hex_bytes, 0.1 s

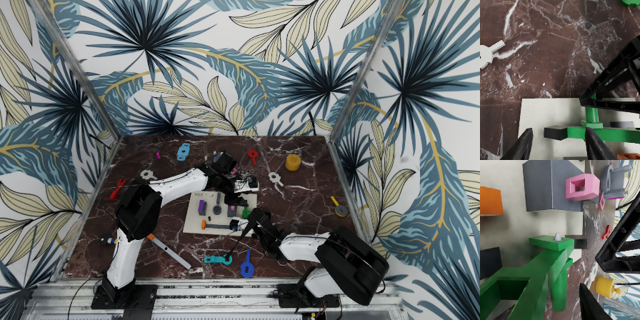R 74 847 391, -16 60 78, 4 -79 61, 38. L 34 815 443, 66 75 -5, -6 -2 -100, 52. Camera 890, 1 79 62, 100 -1 0

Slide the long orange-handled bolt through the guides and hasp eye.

81F84B7487E38108049427F482077D7E87EB80A700
